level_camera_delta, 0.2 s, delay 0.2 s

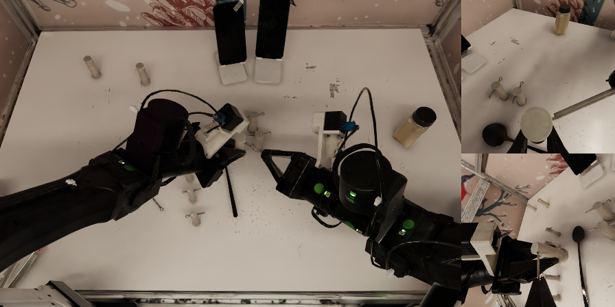R 63 510 248, -69 31 65, 55 81 21, 3. L 7 564 289, 76 51 40, 46 0 -89, 19. Camera 700, -1 90 44, 100 1 0

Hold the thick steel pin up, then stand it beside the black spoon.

R498499503500501500497 L500501500500500500481
